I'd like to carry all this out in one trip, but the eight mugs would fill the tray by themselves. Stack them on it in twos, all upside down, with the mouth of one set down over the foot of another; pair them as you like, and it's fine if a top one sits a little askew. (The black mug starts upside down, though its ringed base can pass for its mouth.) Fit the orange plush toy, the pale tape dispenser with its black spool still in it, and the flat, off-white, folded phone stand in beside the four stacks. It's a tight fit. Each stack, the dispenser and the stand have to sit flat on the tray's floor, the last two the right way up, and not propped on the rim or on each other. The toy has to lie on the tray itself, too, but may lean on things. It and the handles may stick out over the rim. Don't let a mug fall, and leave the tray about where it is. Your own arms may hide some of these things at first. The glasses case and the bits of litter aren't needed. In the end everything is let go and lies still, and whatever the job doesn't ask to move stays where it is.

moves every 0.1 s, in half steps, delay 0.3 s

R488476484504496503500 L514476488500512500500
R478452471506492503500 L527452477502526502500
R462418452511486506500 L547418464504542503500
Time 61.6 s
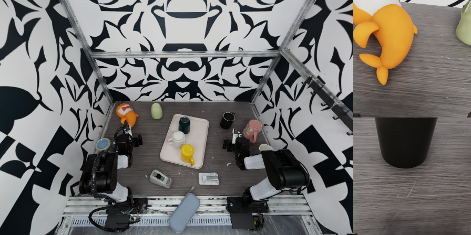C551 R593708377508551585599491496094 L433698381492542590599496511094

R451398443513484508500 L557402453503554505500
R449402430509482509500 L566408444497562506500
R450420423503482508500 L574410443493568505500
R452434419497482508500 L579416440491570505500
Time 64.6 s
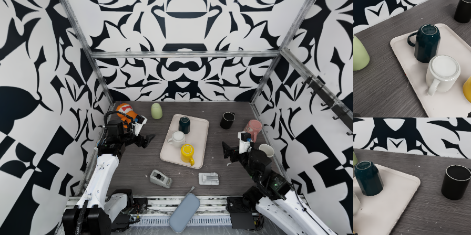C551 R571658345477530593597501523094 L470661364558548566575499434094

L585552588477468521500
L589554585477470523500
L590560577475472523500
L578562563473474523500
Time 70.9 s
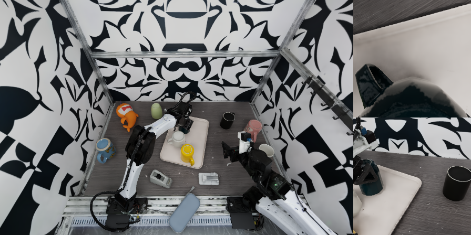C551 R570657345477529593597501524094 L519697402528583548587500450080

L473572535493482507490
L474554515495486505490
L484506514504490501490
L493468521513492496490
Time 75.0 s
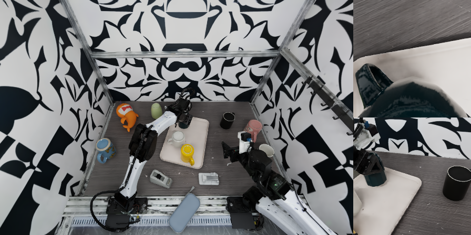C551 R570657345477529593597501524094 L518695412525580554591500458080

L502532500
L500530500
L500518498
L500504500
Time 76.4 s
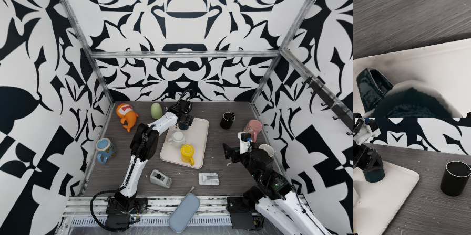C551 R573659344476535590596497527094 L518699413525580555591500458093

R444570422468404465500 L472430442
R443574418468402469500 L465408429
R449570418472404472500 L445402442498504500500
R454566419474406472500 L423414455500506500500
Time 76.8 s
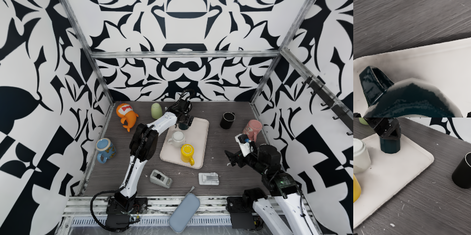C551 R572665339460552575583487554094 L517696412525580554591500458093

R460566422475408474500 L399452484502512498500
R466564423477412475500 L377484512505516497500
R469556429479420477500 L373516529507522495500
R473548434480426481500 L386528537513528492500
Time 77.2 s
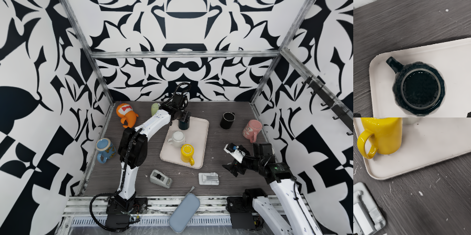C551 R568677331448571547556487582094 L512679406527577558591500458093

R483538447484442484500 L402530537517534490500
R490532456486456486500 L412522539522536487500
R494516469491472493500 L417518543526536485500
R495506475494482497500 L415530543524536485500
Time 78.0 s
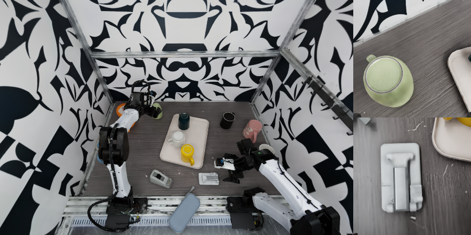C551 R564693320451587505503496600094 L466680421540564566585501448093

R494498481492494503500 L497510510509522491500
R494496487495496503500 L510504503507518493500
R493494493 L514510498501514494500
R494492497 L515516494499512496500
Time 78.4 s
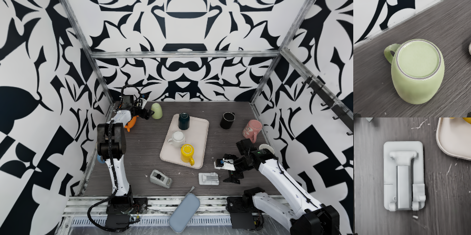C551 R564693319452588503501498600094 L456688425547560565580501441093

R496494499 L513518494497510495500
R496494501 L511522493495508495500
R497494504 L509520495495506495500
R499496504 L505514495
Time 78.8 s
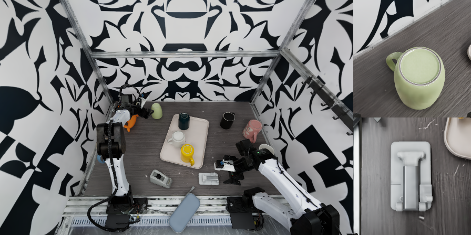C551 R564694317451587500500500600094 L456686425550557565578502438093

R499496504 L503504496
R499498504
hold
hold
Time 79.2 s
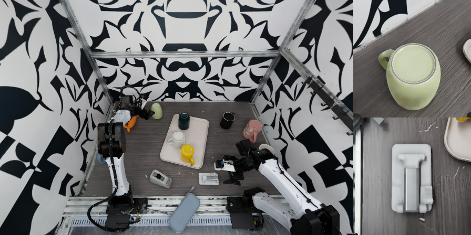C551 R563693317450587500500500600094 L457688425553557563576500435093

hold
hold
hold
hold
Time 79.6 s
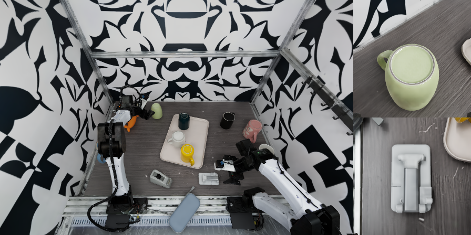C551 R563693317450587500500499600094 L458688425554557562576500435093

hold
R482524500
R464548499498502500500
R470548498
R473562502496510497500
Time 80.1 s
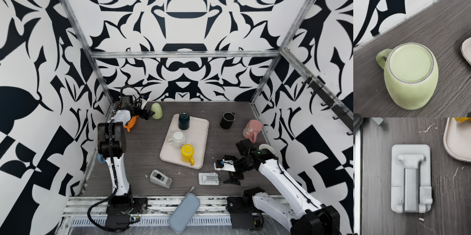C551 R563693317450587500499499600094 L458689425554557562576499435093

R472564512501512496500
R477560509501508496500
R480556513503510496500
R481550518505510497500
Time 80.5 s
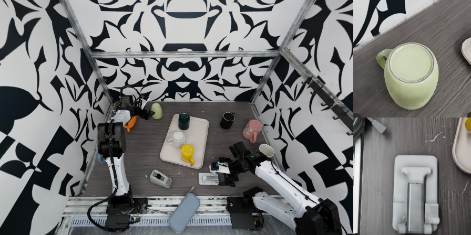C551 R557699315449586498497501600094 L457689425554557562576499435093

R482552512505508497500
R486548510503506496500
R492534513505508497500
R494530511505506497500
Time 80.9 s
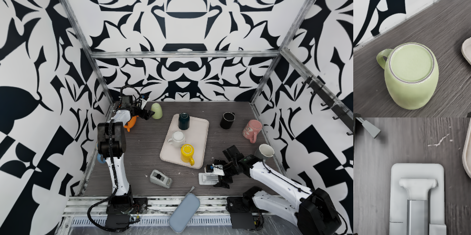C551 R553706315449586498498502600094 L457689425554557562576499435093

R497530508505506497500
R499536504503504494500
R500536502501504494500
R500534502501504494500
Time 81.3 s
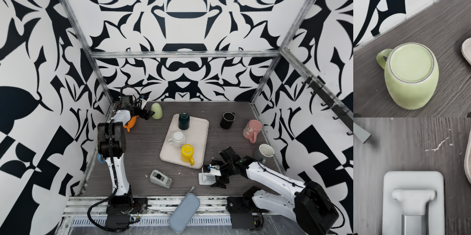C551 R550709317448585499499501600094 L457689425554557562576499435093

R500532502503504494500
R502530502503504494500
R506524501501504494500
R508520501501504494500
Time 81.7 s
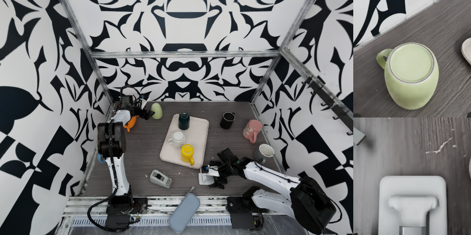C551 R548712317448586499499501600094 L457689425554557562576499435093

R510518499501504494500
R510518499501504494500
R510518499501504494500
R508516497
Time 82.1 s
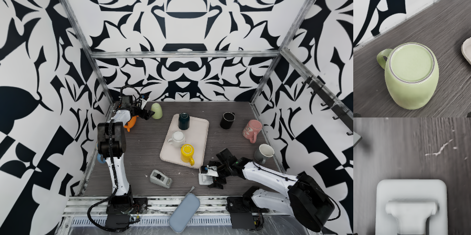C551 R548713317448586499499501600094 L457689425554557562576499435093

R506512499
R502506500
hold
hold
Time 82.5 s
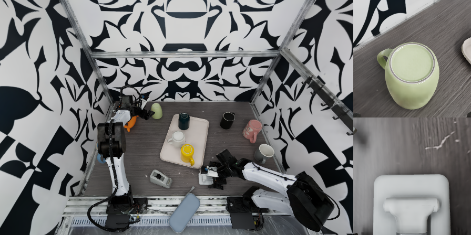C551 R549715317450587500501500600094 L457689425554557562576499435093

hold
hold
R500500498500500500460
R500500498500500500460
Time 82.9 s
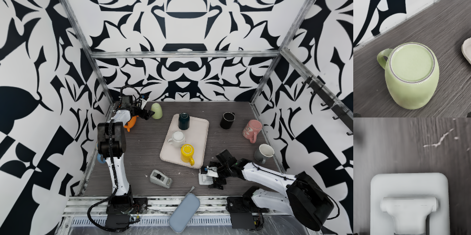C551 R549715317451587501501500600094 L457689425554557562576499435093

R500500498500500500460
R500498500500500500460
R500498500500500500460
R500498500500500500460
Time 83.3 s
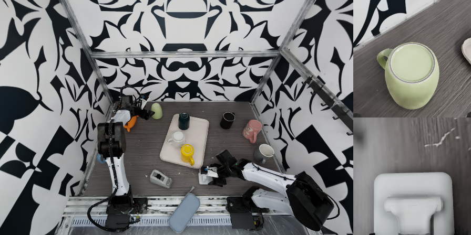C551 R549716317451587501501500600064 L457689425554557562576499435093

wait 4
R498462502500500502490
R498424502502500502490
R499388522
R501372540503502505490
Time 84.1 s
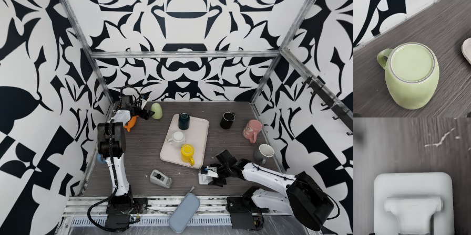C551 R549715317451587500501500600064 L457689425554557562576499435093

R518416575498504502490
R531460599494506499490
R534492618492504499490
R527496627498500502490
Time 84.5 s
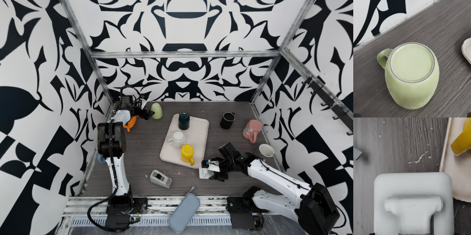C551 R548699322449586505504496600064 L457689425554557562576499435093

R510484637505500507490
R496482647509500509490
R472490644507502509490
R457498641507504509490
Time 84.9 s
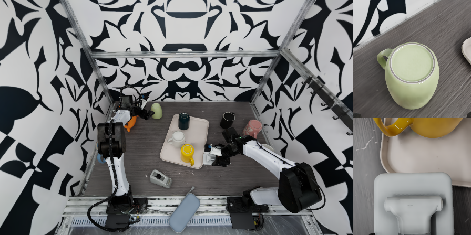C551 R555699341454589504513502599064 L457689425554557562576499435093

R437502639507508509490
R427502637507512509490
R422502627505512509490
R428504617505512507490
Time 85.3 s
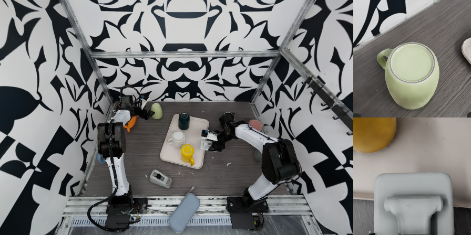C551 R553700363454589506516501599064 L457689425554557562576499435093

R447504596503512505490
R460504575504510503490
R477500547502508502490
R488498529
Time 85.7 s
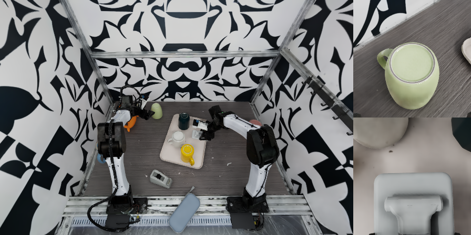C551 R542702380452588509519501598064 L457689425554557562576499435093

R496498516
R496498512
R496498514
R496498514
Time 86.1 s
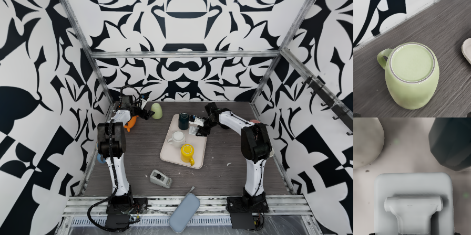C551 R538702388452587511523500597064 L457689425554557562576499435093

R496498512
R497500508
R499500504
hold
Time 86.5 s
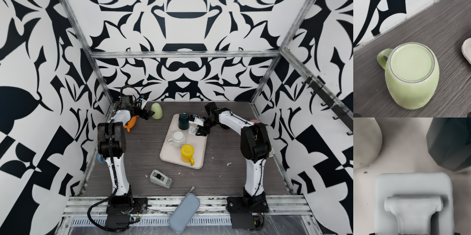C551 R537702389452587512524500597064 L457689425554557562576499435093

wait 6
R496516501
R495530503
R496534501502500502490
R501542496
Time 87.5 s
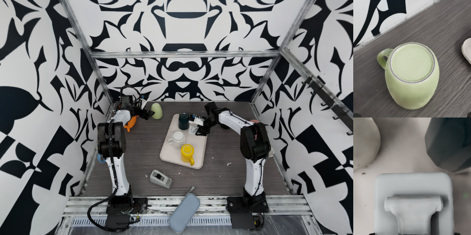C551 R537703389452587512524500597064 L457689425554557562576499435093

R501540490
R501538490
R499534490
R501532490
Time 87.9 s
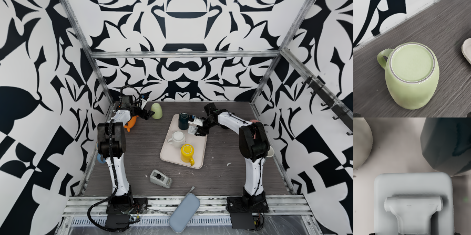C551 R537706391452586514524498597064 L457689425554557562576499435093

R501532490
R502534488
R502534488
R504528486
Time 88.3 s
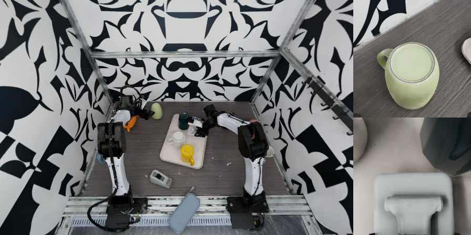C551 R536709391451586515524497597064 L457689425554557562576499435093

R504520486
R504516486
R502514484
R502514484
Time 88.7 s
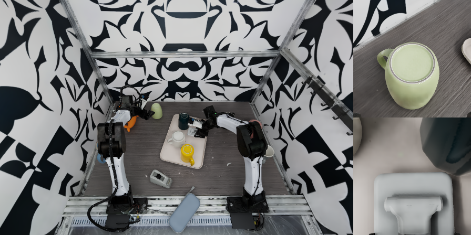C551 R536712392451586515524497597064 L457689425554557562576499435093

R502516484
R504512486
R501506492
hold
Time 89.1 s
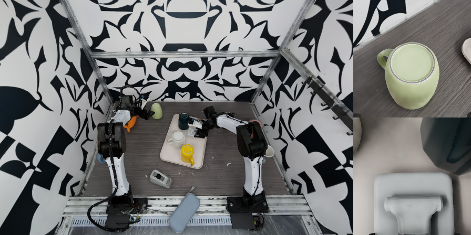C551 R536712391451586514524497597064 L457689425554557562576499435093

hold
hold
R500498500500500500514 L511512510502494500500
R500500500500500500509 L522524519502488502500
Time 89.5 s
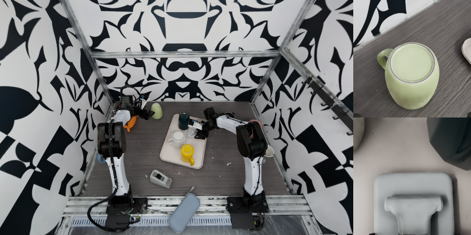C551 R537714390452587513524499597064 L457689425554557562576499435093

R498500498500500500508 L529534526502486502500
R501500496 L533548525498486500500
R518472486 L532558520494490499500
R533442478 L524570519490492499500
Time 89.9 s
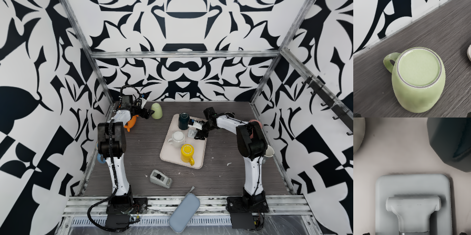C551 R536714390451586513524499597074 L457687427551556566578502438093

R552406473 L518578519488494500500
R566372477 L519570521490496501500
R597382469504520499500 L523556525494498499500
R619404460502542498500 L525548526
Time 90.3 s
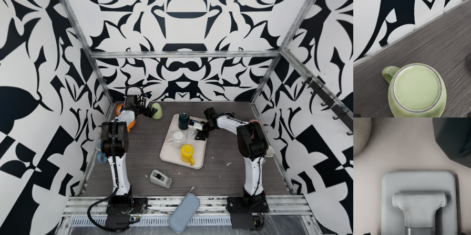C551 R538712388451586512524501597073 L461689430548554569580503441093

R639438446500564500500 L525550526
R646460447500582500500 L525556522492498499500
R647472455503590496500 L525558522492498499500
R646470463506594497500 L526560520492498501500
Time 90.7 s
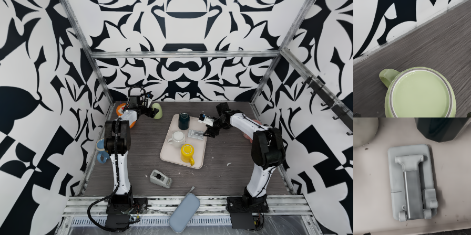C551 R552695384451585520537499593073 L463693434548555569581503441093

R644466465509596495500 L520554513492498501500
R645466461509598495500 L515548506492498501500
R642468453509598495500 L512544502492500499500
R640470446507600495500 L510542501494500499500
